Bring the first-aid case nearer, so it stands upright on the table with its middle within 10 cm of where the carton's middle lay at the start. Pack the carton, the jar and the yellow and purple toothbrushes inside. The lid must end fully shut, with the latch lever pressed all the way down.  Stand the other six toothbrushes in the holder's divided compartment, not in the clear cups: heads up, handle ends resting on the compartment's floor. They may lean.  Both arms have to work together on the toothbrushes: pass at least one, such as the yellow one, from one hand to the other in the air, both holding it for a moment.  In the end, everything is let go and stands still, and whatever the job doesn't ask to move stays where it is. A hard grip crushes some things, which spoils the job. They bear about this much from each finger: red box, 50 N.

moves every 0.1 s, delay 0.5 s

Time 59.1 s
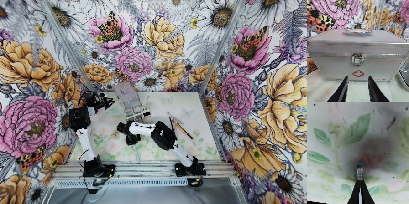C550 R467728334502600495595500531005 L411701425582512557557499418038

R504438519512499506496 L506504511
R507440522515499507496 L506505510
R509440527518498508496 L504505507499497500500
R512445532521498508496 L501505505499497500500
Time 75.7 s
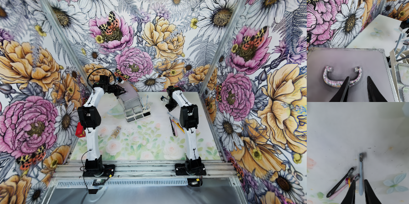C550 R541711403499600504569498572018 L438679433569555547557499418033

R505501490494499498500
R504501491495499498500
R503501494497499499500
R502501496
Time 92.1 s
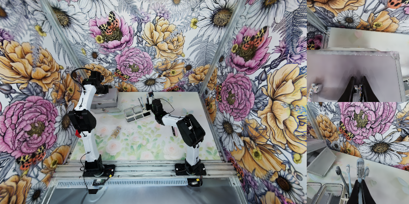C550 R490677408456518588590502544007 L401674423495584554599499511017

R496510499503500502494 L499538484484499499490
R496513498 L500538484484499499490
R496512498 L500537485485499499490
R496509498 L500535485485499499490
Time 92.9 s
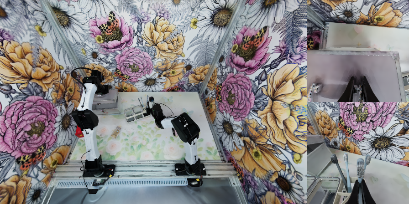C550 R490688407456515589590502544007 L401675421495588547599500511017

R496503499 L500503491496499499490
R496503499 L500503492497500499490
R497503499 L500502492497500499490
R497504499 L500502493
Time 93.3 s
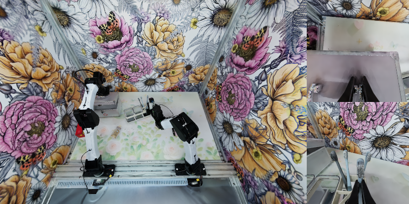C550 R490690407456514589590502544007 L401682421495591541599500511017

R497503499 L500502493
R499502500 L499502493
L500502494
L500501496
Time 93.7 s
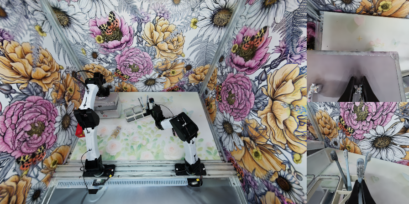C550 R490690407456514589590502544007 L401683420496592539599500511017

L500501496
L500501497
L500501498
hold
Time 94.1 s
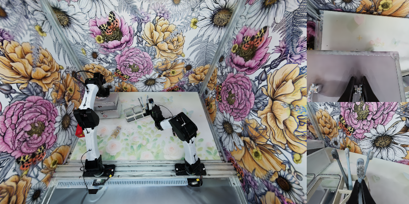C550 R489691407456514589590502544007 L401683419496592538599500511017

hold
hold
hold
R500500500499500500514 L500500500500500500517
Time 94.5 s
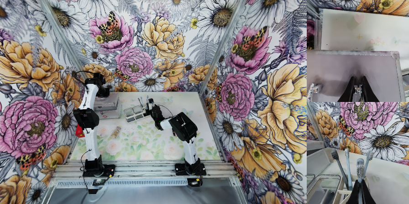C550 R489691407456513589590502544007 L401683418496593537599500511017

R500500500499500500513 L500500500500500500517
R500500500499500500510 L500500500500500500515
L499499505
L499496509504500502500
L499495511505500502500
R506499487 L500483505507500502500
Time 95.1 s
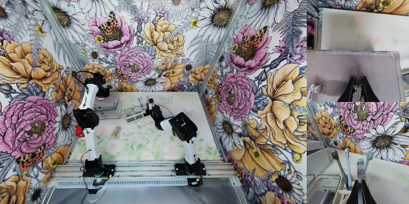C550 R489691407456513589590502544013 L401683417497593536599499511025

R512497473 L501471500509500502500
R519493462 L501464491512499501500
R519480459503500502500 L502460484516498500500
R516472466506500504500 L502465485517498500500
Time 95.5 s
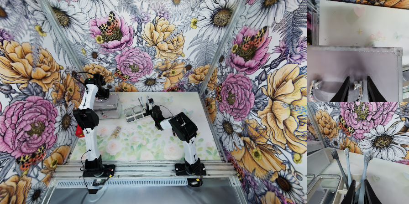C550 R489691407456514589590502544019 L401684415497595532599499512033

R521478471501500501500 L501472494518497499500
R527487473496499498500 L500481503518497499500
R529494476493499496500 L500491505514497499500
R526500481491498495500 L500492502515497499500
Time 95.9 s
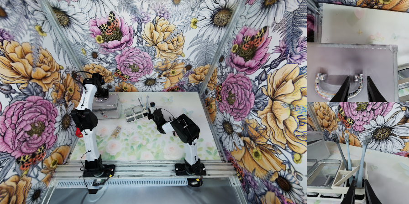C550 R494697398457521588590501544019 L401680412497593536599499512033

R523509486489498493500 L500488500517497498500
R522515486487497492500 L500483490522495497500
R522515485486496492500 L500477485528494496500
R522514484487496492500 L501474482531493496500
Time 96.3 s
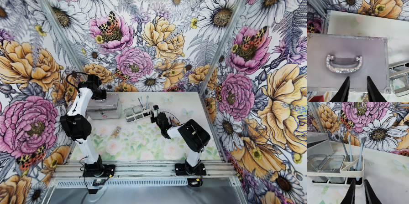C550 R501691388457521588590501544019 L402673404496589546599497515033

R521513483487495491500 L501471485534493495500
R520515482487495491500 L501471490534492493500
R520515482487495491500 L500475491532491490500
R527516480485494489500 L500478495529491487500
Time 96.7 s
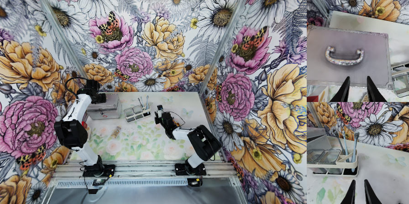C550 R509691385458531585590501544019 L402675397495584554598494518033

R533516477482494488500 L500480496527492485500
R526511481486494490500 L501481503521494488500
R524508480485493490500 L502484504519495486500
R526508478483492489500 L502485504518495483500
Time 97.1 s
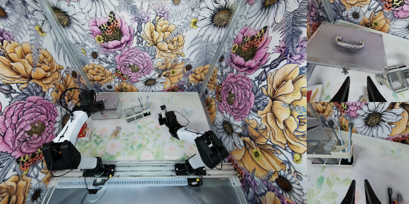C550 R516694381460543581590501544019 L403672385494568573596484524033

R521505481486493491500 L502489502514496486500
R526505480486493491500 L502489501514496484500
R528508476484492490500 L503488502515496482500
R521505480486492492500 L502491502513497485500
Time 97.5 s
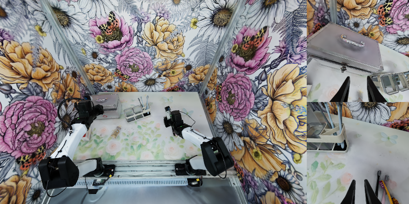C550 R527699377464559572589500545019 L403671380494554584590467528033

R525504479485492491500 L502492502513496484500
R527506476484491491500 L503491503515496483500
R521506479486492493500 L502490503514497486500
R525510477484492492500 L502491504514496484500
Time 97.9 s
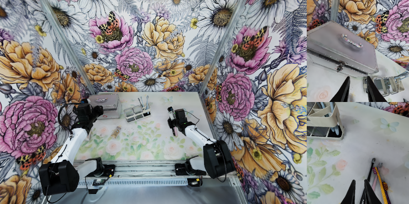C550 R536702372469573561588499547019 L403672379496546589582452529033

R527512475481492491500 L501489506515496483500
R521508479485492493500 L501489505514497486500
R526508478484493492500 L501490505514496484500
R529509475482492490500 L501488506516495483500
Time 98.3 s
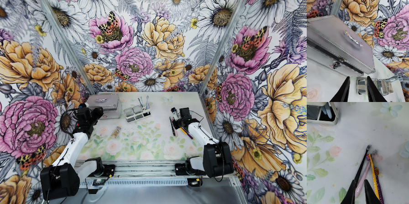C550 R546703368475583549587497549019 L403674377498540592571437530033

R525507479484493492500 L501488506514496486500
R529507478483493491500 L501490507515496485500
R530508475482493490500 L502490509515496484500
R526506478484494492500 L502493509513497486500
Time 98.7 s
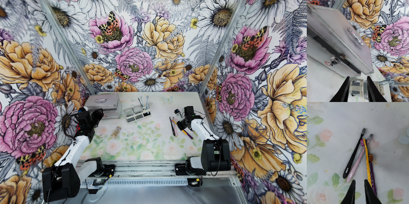C550 R555707363481591535586498552019 L404677376498534594559424528033

R525506478485494492500 L502494509512496486500
R523504479486494493500 L501490509513496488500
R522503481486494493500 L501491509513496489500
R520503482487495494500 L501492508511497490500
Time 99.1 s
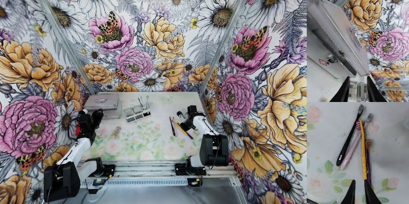C550 R563709359488597521584499555019 L404678376498525597545414524033

R513501485490495496500 L501489507510498493500
R507499488493496498500 L502491507511497491500
R502497491495496500500 L502494507512496489500
R500497493496497501500 L502499507511496487500
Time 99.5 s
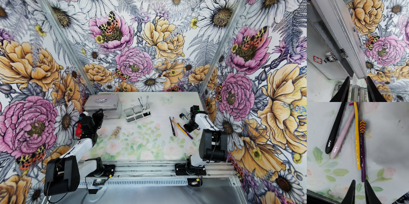C550 R571712355496600509582499557019 L403680378497520598531407520033

R500497493496498501500 L501497507512495487500
R500497493496498501500 L500491507514495487500
R500498494497498501500 L501490507514495487500
R499499495 L500489505513496489500
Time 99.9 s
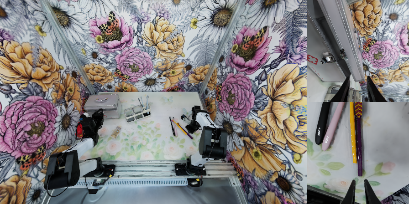C550 R576713353500600502581499559019 L403681379495514599521403515033

R499500497 L500486504511497493500
L500486502509498496500
L501487501507499499500
L503491501505500500500
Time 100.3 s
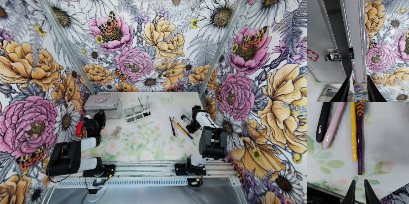C550 R576712352500600500580500560019 L404686381492511599507401512033

L503494501504501500500
L503495501504501501500
L503496501503501501500
L502499501
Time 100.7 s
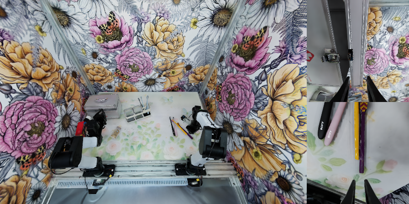C550 R576712351500600498579501561019 L403684382489505599499400505033

L501498500
hold
hold
hold
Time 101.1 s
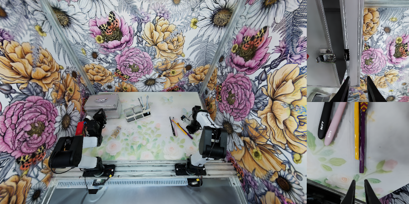C550 R576712351500600498579501561019 L403683382489502599499400502033

hold
hold
hold
hold
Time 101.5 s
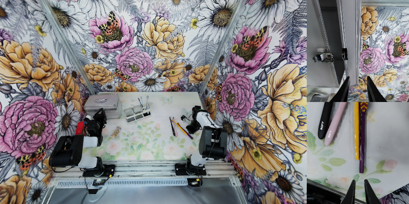C550 R576712351500600498579501561019 L404682382490500599499400500033

R503515500500501500505 L501501500499500500519
R506529499500501500505 L501501500499500500519
R506539497 L501505507499500500510
R504543495 L501507515
R502534499 L501507522
R502527502 L501498526503501500500
R501516501 L500488528506500500500
R501510499 L499485528506500500500
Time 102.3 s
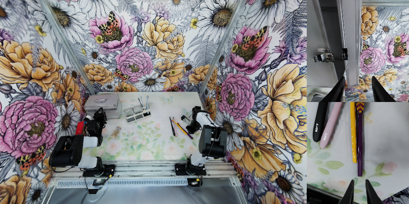C550 R577716351499600499580501560023 L404682382490501599499400501051

R500506496 L499486528505500500500
R500505494 L499488527505500500500
R499505492 L499480522504500500500
R499505491 L500470517504500500500
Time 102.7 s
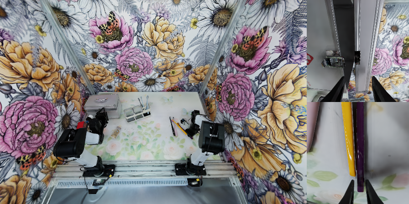C550 R577726351499600498580502559023 L404688387491506599499400506051

R499505492 L500459514505500500500
R500503495 L500453514506500500500
R500501498 L500446517511500500500
L499434521516500501500
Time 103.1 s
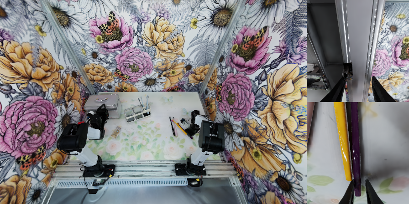C550 R578727353500600501580500560023 L403686394491503600499400503051

L499427524522500501500
L499423525526500501500
L499435518523500501500
L499441517524500501500
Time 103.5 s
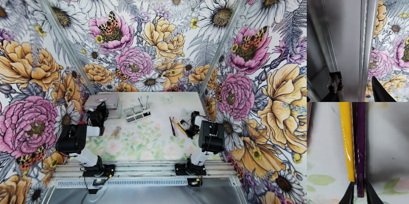C550 R577728351499600499580501560023 L403684398491507599499400507051

L499443515524500501500
L498440517526500501500
L499442512524500501500
L499443509524500501500
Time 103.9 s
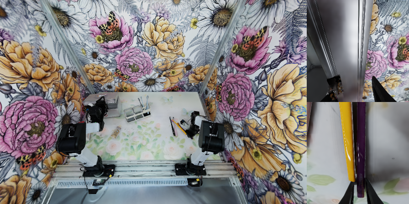C550 R577728351499600499580501560023 L402675404491501600500400501051

L499446507524500501500
L499447507524500501500
L499449506523500500500
L500450504522500500500
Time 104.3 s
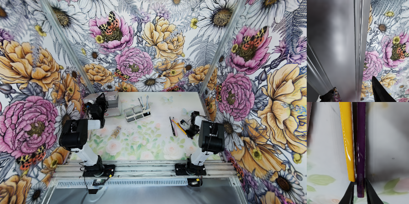C550 R577728351499600499580501560023 L402670410491491599501400491052

L499448504523500500500
L499446503523500500500
L499446501523500500500
L500447497521500500500
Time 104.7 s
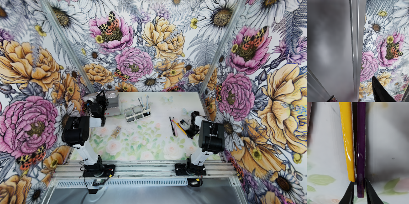C550 R577728351499600499580501560023 L402666414492483598502402483052

L500448495521500500500
L500448494520500500500
L500448494520500500500
L500448494520500500500
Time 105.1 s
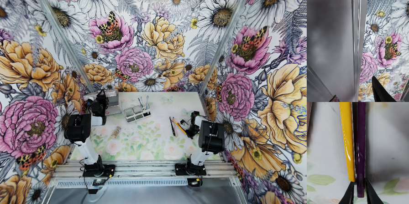C550 R577728351499600499580501560023 L401666416491479597503402479052

L500450493519500500500
L501457492517500500500
L501467491514501500500
L501474491511501500500
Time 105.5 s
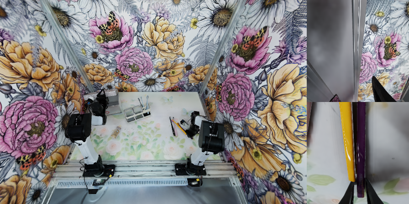C550 R577728351499600499580501560023 L401666417491477597503403478052

L501480492509501500500
L502485494506501500500
L501490496504501500500
L500494498
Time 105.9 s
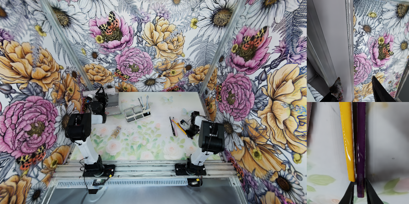C550 R577728351499600499580501560023 L401660418490470595503405471052

L500496499
L501496499
L501496499
L501497499
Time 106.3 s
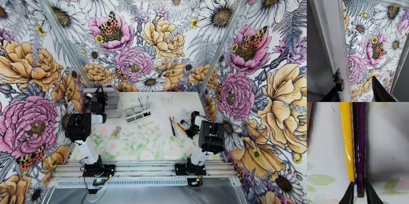C550 R577728351499600499580501560023 L401655417491463592503407463052

L501497499
L501497499
L500497499
L500497499
L501497499
L501497499
L501497499
L500497499
L500498499
L500498499
L500498499
L500498499
L500498499
L500498499
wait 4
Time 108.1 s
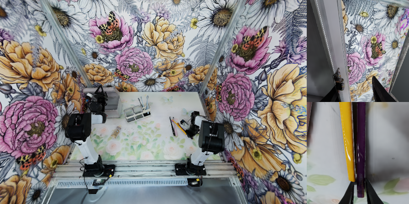C550 R577728351499600499580501560023 L401654416492462592502408462052

L499502501
L499502501
L499506501499499500495
L499510502499499500495
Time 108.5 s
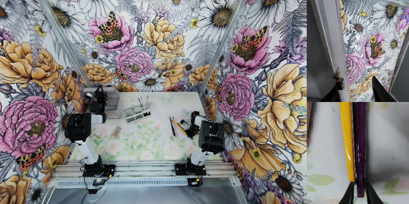C550 R577728351499600499580501560023 L401653416492461592503408461052

L498514502499499500492
L498516502499499500492
L499520502499499500492
L499522503499499500492
L499525503499499500492
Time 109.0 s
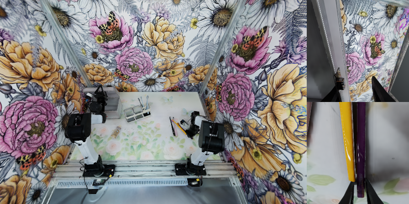C550 R577728351499600499580501560023 L401653416492461592503408461049

L499528503499499500492
L499526502499499500492
L499524502499499500492
L498520511495499500492
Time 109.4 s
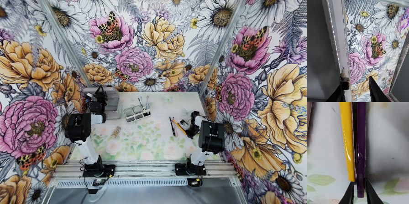C550 R577728351499600499580501560023 L401654416492462592502407462041

L498516519492500500492
L497514528486500499492
L497512534480499499492
L498513531479499499492
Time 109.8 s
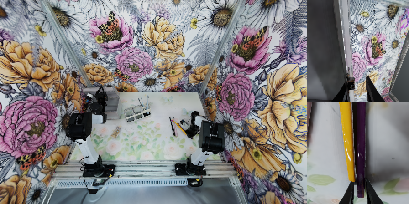C550 R577728351499600499580501560023 L401655417492461592503408461029

L498513525480500499493
L498513520482500498494
L498511519483500498495
L499510521482500498495
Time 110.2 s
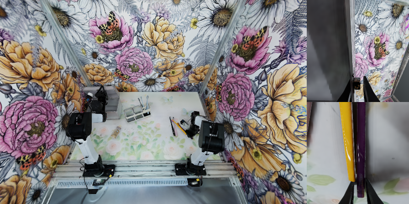C550 R577728351499600499580501560023 L401656421491466594502406467017

L498510521481500498495
L498509519481500498500
L499509513485500498500
L499510511487500498500
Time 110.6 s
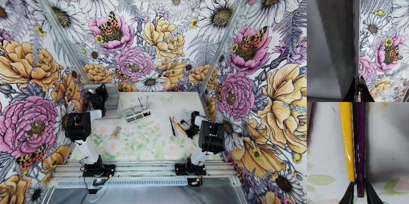C550 R577728351499600499580501560023 L400657427491480597502402480008

L499510510489500498506
L499509511489500498500
L499509512489500499500
L499510513489500499500
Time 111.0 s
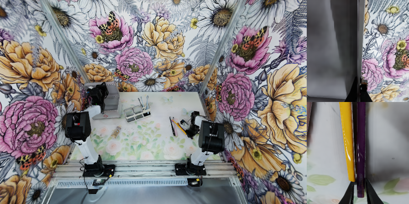C550 R577728351499600499580501560023 L400657434490496599500400496003

L499512513489500499500
L499513511492500499500
L499515510494500499500
L499517508495500499500
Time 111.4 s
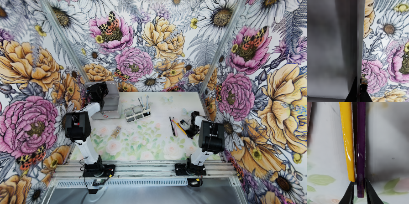C550 R577728351499600499580501560023 L399657436491504599499400504003

L500517508495500499500
L500517508496500499500
L500517508496500499500
L499516507496500499500
